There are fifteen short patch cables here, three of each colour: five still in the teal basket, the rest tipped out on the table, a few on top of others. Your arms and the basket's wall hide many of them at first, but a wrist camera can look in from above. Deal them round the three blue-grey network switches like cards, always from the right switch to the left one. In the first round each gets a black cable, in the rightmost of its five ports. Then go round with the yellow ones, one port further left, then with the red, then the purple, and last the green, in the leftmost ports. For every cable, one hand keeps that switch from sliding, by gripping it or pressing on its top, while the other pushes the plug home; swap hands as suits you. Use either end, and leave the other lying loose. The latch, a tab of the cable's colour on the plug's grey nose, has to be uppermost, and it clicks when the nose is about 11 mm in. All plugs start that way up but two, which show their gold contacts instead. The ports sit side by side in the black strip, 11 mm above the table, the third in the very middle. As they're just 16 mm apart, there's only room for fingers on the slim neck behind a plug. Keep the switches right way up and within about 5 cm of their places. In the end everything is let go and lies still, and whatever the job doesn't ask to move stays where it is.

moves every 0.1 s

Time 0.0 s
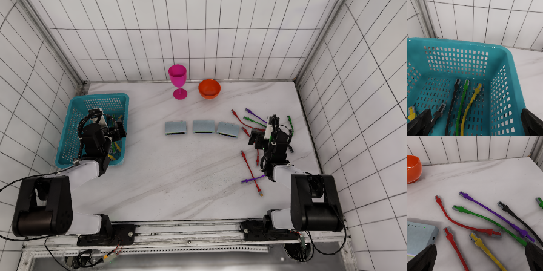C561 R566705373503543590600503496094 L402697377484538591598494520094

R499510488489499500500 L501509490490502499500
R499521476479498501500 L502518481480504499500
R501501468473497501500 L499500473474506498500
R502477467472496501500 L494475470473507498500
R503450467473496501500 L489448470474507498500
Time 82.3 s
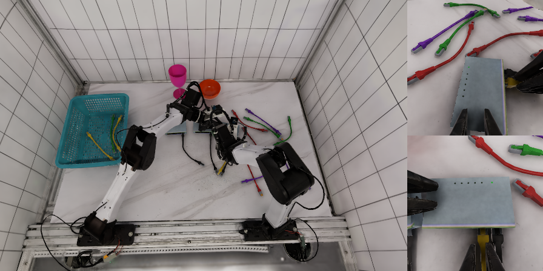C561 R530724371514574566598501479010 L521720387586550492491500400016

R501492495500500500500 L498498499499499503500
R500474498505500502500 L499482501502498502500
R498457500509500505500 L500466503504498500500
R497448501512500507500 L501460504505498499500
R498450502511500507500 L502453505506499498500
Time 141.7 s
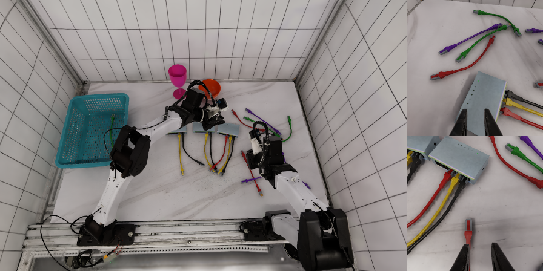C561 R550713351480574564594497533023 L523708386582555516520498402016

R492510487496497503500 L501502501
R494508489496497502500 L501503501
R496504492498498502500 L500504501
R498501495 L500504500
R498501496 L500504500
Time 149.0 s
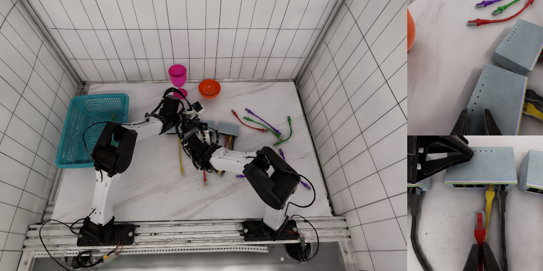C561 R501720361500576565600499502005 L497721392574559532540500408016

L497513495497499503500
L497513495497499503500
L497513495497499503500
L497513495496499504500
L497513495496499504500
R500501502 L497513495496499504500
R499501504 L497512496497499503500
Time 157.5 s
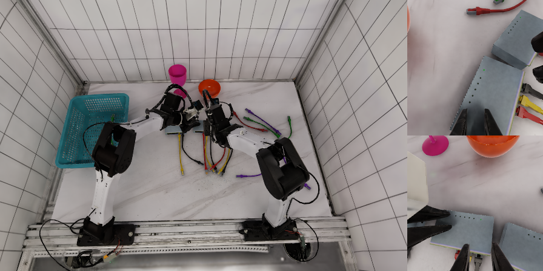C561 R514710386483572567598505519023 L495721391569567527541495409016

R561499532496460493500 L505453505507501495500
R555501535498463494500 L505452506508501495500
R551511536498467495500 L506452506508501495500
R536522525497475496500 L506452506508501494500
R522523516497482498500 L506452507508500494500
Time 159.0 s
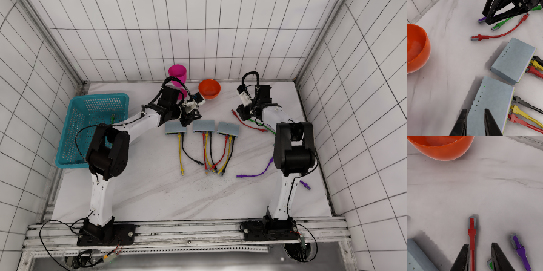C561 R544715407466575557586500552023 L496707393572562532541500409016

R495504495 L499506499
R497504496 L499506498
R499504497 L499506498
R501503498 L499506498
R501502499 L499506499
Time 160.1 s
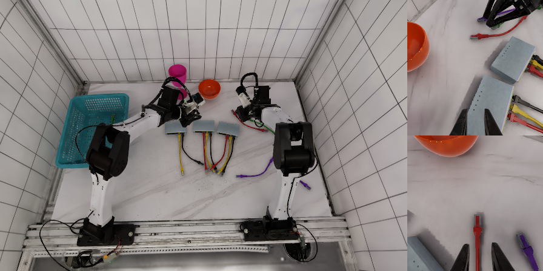C561 R542716406465576555585501553023 L496708392572562531541499409016

L500503500
L500502500
hold
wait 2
R498501502 L492498500501501500500
R496502503502500500500 L485497499502501500500
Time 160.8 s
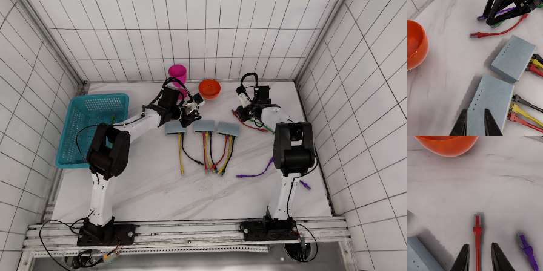C561 R542717405465576555585501553023 L496709392572563531541498409016

R494510503 L461497495
R493516504503500500500 L439493494503499499500
R495522503 L424483496505496498500
R498524502502501500500 L422471501509495497500
R500516503502501500500 L443468503510497497500
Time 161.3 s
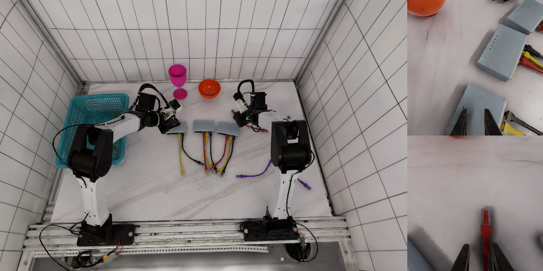C561 R541726404464577553584502554023 L469715388568566532548493413016

R500508505502501500500 L461474502509499498500
R500500506 L483480501507501498500
R500500504 L496483498506503499500
R500500503 L501481499506503498500
R500500503 L502480500506503498500
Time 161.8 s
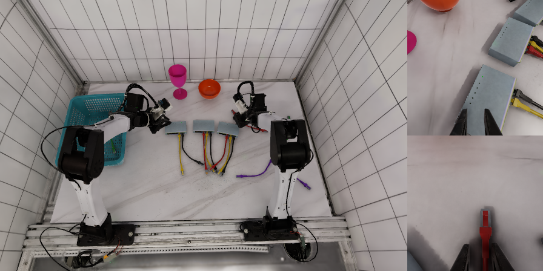C561 R541727404464576554584501554023 L462714388568565535550495413016

R500500503 L502481500506502499500
R500500502 L502481500505502499500
L501482501505502499500
L501487501504501499500
L501495501
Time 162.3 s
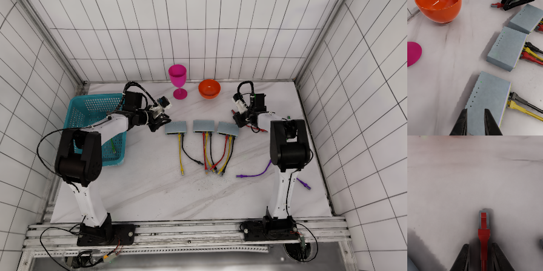C561 R541727405465576555585501553023 L463709388569563537548499412016

hold
L500503500
L500503499
L500503499
L500503499
hold
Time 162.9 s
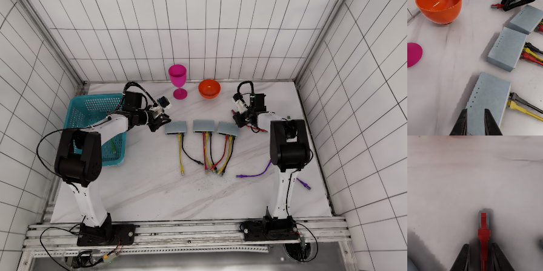C561 R541727405465576555585501553023 L463709388569562537548499412016

hold
hold
R500500500500500500477
R500500500500500500477
R500500500500500500491
R501500500500500500495
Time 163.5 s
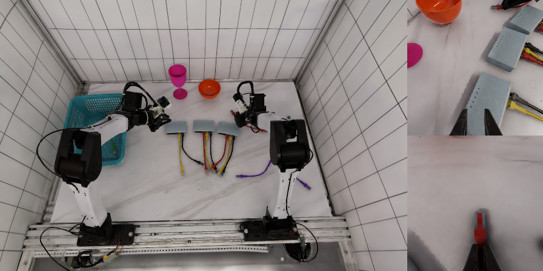C561 R541727405465576555585501553005 L463709388569562537548499412016

R501500499499500500495
R501501498499500500495
R501496494496500499495
R501491489493500499495
R502467489493501499495 L499502502
R503443489494502499495 L498503505
R496420493500506500495 L499507505500501500500
R489404500508510500495 L499510504
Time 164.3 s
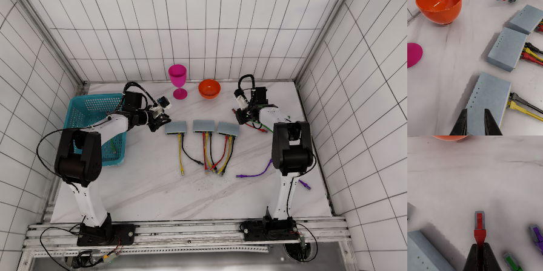C561 R541716403467579551586503550005 L463709388569562537548499412016

R471420485509514500495 L499514504
R457445468506517501495 L499517504
R448473449502520501495 L499518503
R446487443500521501495 L499520502
R448488445502523500495 L498521501
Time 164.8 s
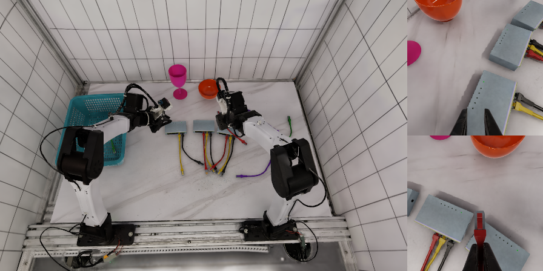C561 R518704384476579556592500540005 L463713389569562537548500412016

R449483448505524501495 L499521500
R451481448506525501495 L498521500
R453483446505526501495 L498521500
R454484447505525500495 L498521501
R453484448505525500495 L498521501
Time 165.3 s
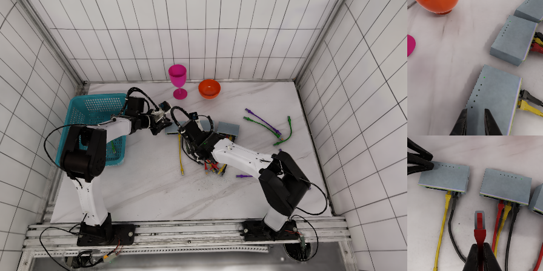C561 R490703358487579560597498524005 L463718389569562537548499412016

R447488462506520502495 L498521500
R445497471505516503495 L498520500
R460511495505511502495 L498518499
R472519515505508502495 L498516499
R491527531504506501495 L498515498
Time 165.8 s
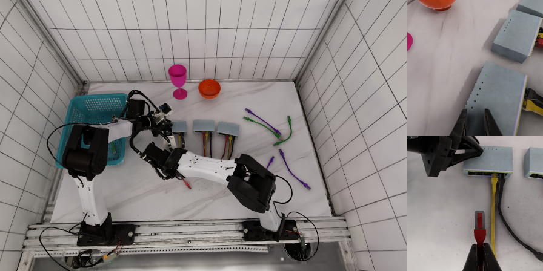C561 R469710348491577563599499515005 L463721389569561538548501412016

R499530542504506501495 L497515498
R503523540504505501495 L497515498497500501500
R502517534504503500495 L497515497496500501500
R498504522504501501495 L497515497496500501500
R496495515504500502495 L497515497496500501500
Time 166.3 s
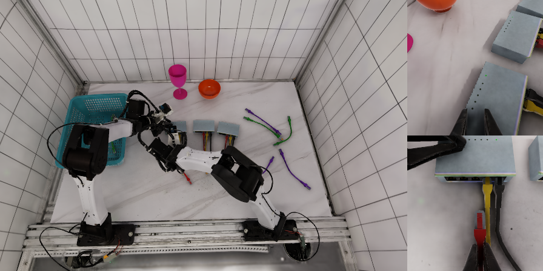C561 R472723358497578563600496509005 L463721390570560538547501412016

R495489511504500502495 L497514497496500501500
R496489509503500502495 L497514497496500502500
R497490508 L497514497496499503500
R497490508 L497513497496499503500
R497490507 L497513497496498503500
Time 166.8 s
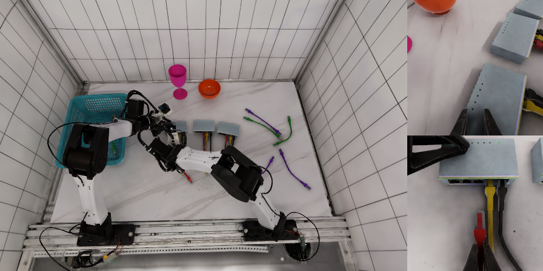C561 R471722359496577564600498509005 L463721390572559537546500411016

R497490507 L497513497496498503500
R498492506 L497513497496498504500
R500495504 L497513497496498504500
R501497503 L497513496496498504500
R502497502 L497513497496498504500
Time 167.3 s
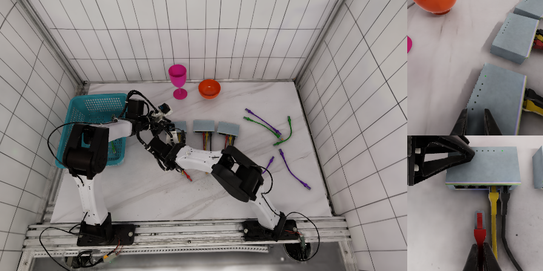C561 R470721360495576565600498510005 L463721390572559537546500411016

R502497502 L497513497496498503500
R501498501 L497512498497498503500
R501498501 L497512498497498503500
R501498501 L497513497496498503500
R501498500 L497513497496498504500
R501498500 L497513497496498504500
L496513497496498503500
L496512498497498503500
L496512498497498503500
L497513497497498503500
R499500502 L497513497496498503500
R498500504 L497513497496498504500
R498503509501499500495 L497513497496498504500
R498507513 L497513497496498503500
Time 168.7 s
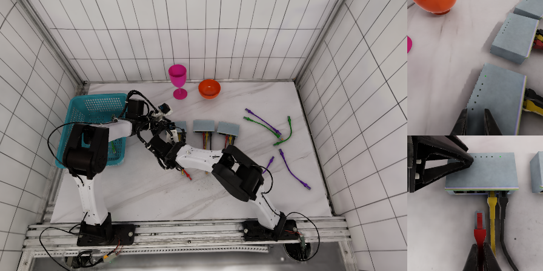C561 R470719362495575566600499509005 L463721390572559537546500411016

R500513516 L497512498497498503500
R500517517 L497512498497498503500
R500519513 L497513497496498503500
R498517510498499499495 L497513497496498504500
R496513504 L497513497496498504500
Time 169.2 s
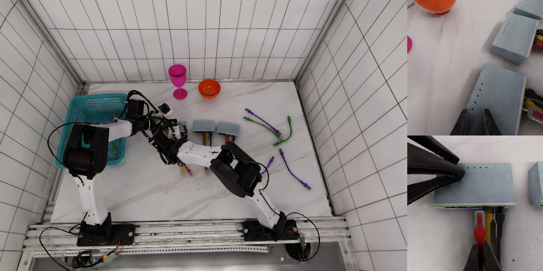C561 R471722368497574567600497508005 L463721390572559537546500411016

R495510501 L497513497496498503500
R496510499 L496512498497498503500
R497510498497499500495 L496512498497498503500
R496510498 L497513497497498503500
R497510498497499500495 L497513497496498504500
R498511498497499500495 L497513497496498504500
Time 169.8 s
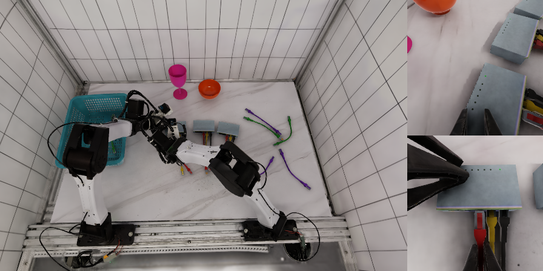C561 R470723368496575566600498508005 L463721390572559537546500411016

R500509497 L497513497496498504500
R500505498 L496512498497498503500
L496512498497498503500
L496512498497498503500
L497513497496498504500
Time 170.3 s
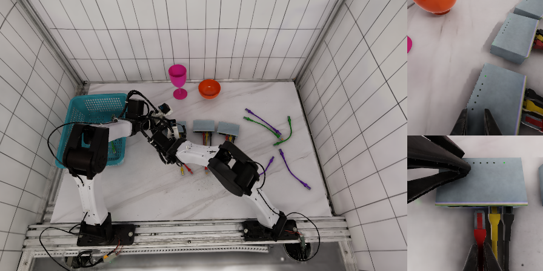C561 R470724368495576565600498509005 L463721390572559537546500411016

L497513497496498504500
R501501501 L497513497496498504500
R501501502 L497512498497498503500
R501502504 L497512498497498503500
R501502506 L496512498497498503500
R500501506 L497513497496498504500
R498498506 L497513497496498504500
R497496505 L497513497496498504500
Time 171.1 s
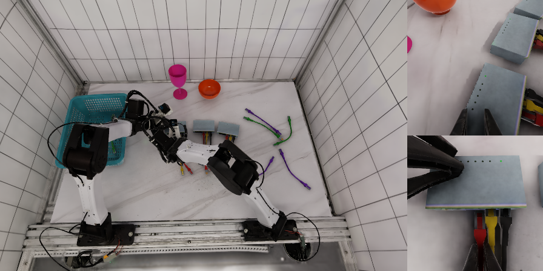C561 R471726369496576564600498508005 L463721390572559537546500411016

R497496504 L496512498497498503500
R497496503 L496512498497498503500
R497496502 L496512498497498503500
R497497502 L497513497496498503500
R498497502 L497513497496498504500
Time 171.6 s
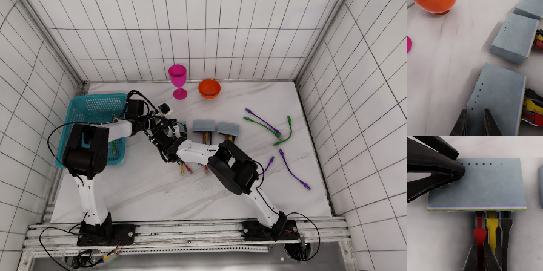C561 R471726369496576564600498509005 L463721390572559537546500411016

R498497502 L497513497496498504500
R498498502 L497513497496498503500
R498498502 L497512498497498503500
R498498501 L497512498497498503500
L497513497496498503500
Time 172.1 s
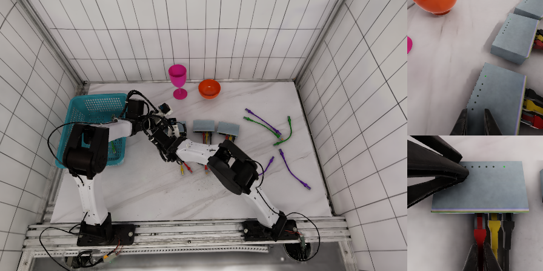C561 R470725370495576565600498509005 L463721390572559537546500411016

L497513497496498504500
L497513497496498504500
L497513497496498503500
L496512498497498503500
R500500501 L496512498497498503500
L497513497496498504500
R500500503 L497513497496498504500
R500500506 L497513497496498504500
R500500508 L496512498497498503500
R500499509 L496512498497498503500
R500499507 L496512498497498503500
R500498506 L497513497496498504500
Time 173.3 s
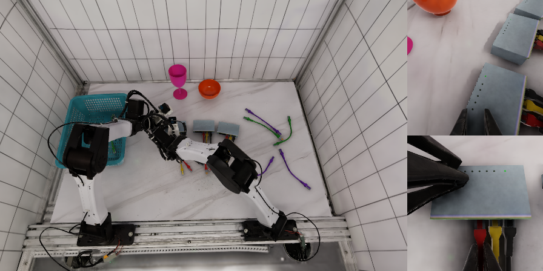C561 R470725371496576565600498509005 L463721390572558537546500411016

R500499504 L497513496496498504500
R500498504 L497512497496498504500
R500499503 L495512497496498504500
R500499502 L495512497496498503500
L495512497496498503500
L496512497496498504500
L497512496496498504500
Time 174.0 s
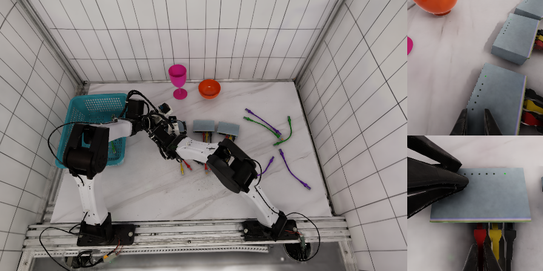C561 R470725372496576565600498509005 L463721390572558537546500411016

L497512496496498503500
L496512497496498503500
L495512497496498503500
L496512497496498503500
L496512496496498503500
L497512496496498503500
R500500501501500500514 L496512496496498503500
R501500501501500500505 L496512496496498503500
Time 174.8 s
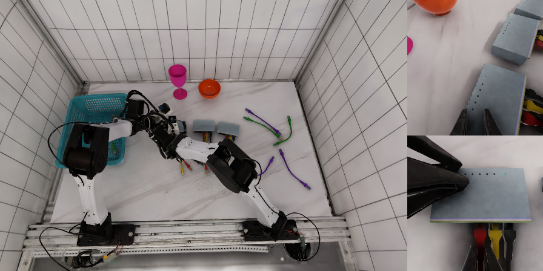C561 R470725373495576565600498509011 L463721390572558537546500411016

L496512496496498503500
R502502498 L497512496496498504500
R501497496500500500500 L497512496496498503500
R500490496501500501500 L496512497496498503500
R499473498503500504500 L495512495495498504500
R498455500506500507500 L495512493493498504500
R496442501507499509500 L496500491492498504500
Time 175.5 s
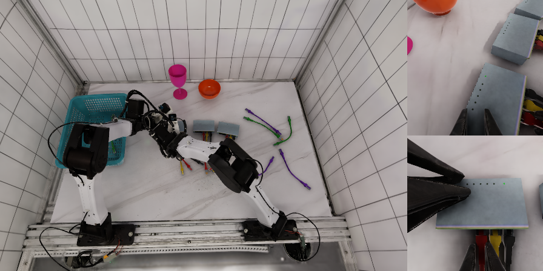C561 R469721374493574567600501509010 L463721390572559537546500411016

R495435502509499511500 L496488490491498505500
R506449499507497509500 L497472494494498504500
R518466495505496506500 L498456498497498502500
R545483487502494502513 L500455500501499500500
R564489484501493500513 L503453503504500498500
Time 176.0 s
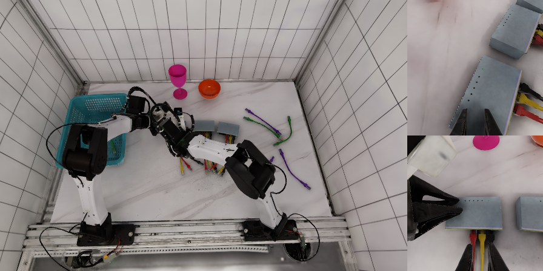C561 R477709373487570571599507512019 L462720388567567532548494413016

R577488480501493499508 L505455507508501497500
R578484481502492500500 L505455509509501496500
R575484479502490501500 L506455510510501495500
R575489478501488500500 L507454510511501495500
R574494477501487500500 L507454511511501495500
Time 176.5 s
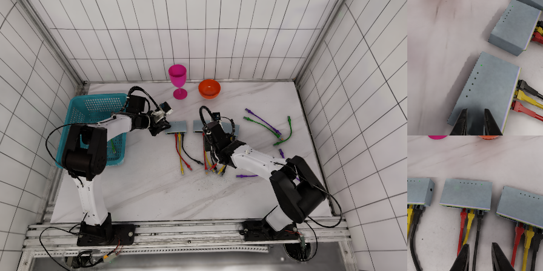C561 R515707366487571569599503515023 L461720387566569531549492413016

R572497476501486500500 L507454511511501495500
R570501475501484500500 L506457511510501495500
R567504475502483500500 L505468507508501495500
R566506475502482499500 L504483503504501496500
R564508474503481499500 L503496499
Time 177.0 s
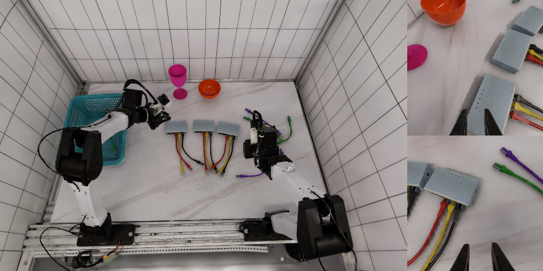C561 R552708359486571569598502518023 L462708391568563537548500412016

R565508474503482499500 L502503498
R564511473502482499500 L501504498
R560511475501485499500 L500505499
R556513479500489500500 L499505499
R538508488501491502500 L499505498
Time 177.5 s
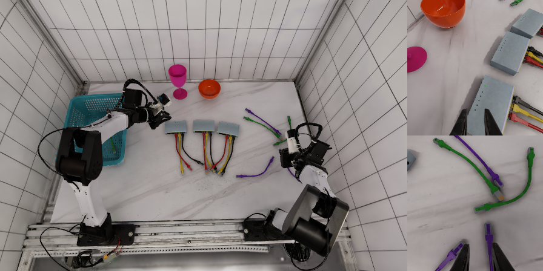C561 R588713352488572568598499518023 L463707391569562537548499412016

R523504494503493502500 L499506498
R501503497502493503500 L500506498
R490503498502493504500 L499505498
R487500499502494504500 L500504499
R488499499502495504500 L499504499
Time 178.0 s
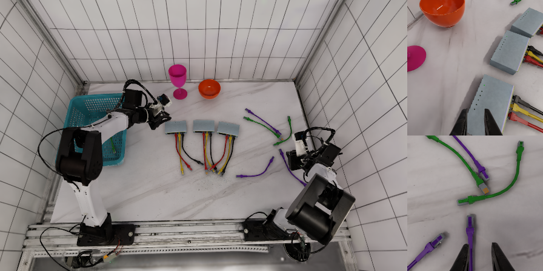C561 R593715351487572568598498521023 L463708390569562537548499412016

R488498499502496504500 L500504499
R489498499501496505500 L499504499
R489499499501497505500 L500503500
R489499499501497505500 L500502500
R490499499501497504500
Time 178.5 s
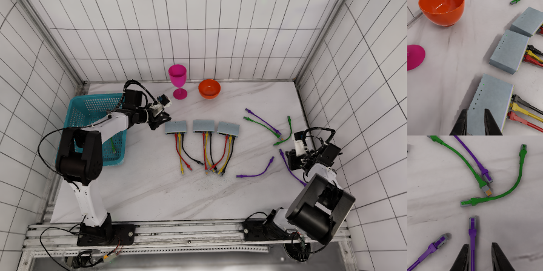C561 R592715351484571569597499523023 L463708390569562537548499412016

R492500498500498503500
R495501498 L499502501
R497501498
R499501498
hold
